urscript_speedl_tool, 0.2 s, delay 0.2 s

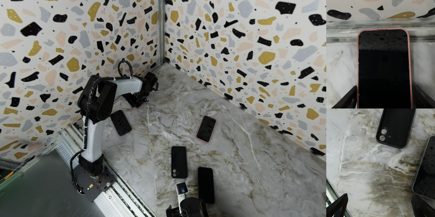R 77 689 -20, -11 89 44, 97 0 24, 92. L -167 752 519, -39 86 33, 66 2 75, 78. Camera 769, 0 86 51, 100 0 0

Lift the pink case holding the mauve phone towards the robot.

speedl(in_tool([0.000, 0.000, 0.000, 0.00, 0.00, 0.00]), a=5) # right
rq_move(0) # right
speedl(in_tool([0.048, -0.007, -0.093, -0.16, 0.02, 0.29]), a=5) # left
rq_move(90) # left
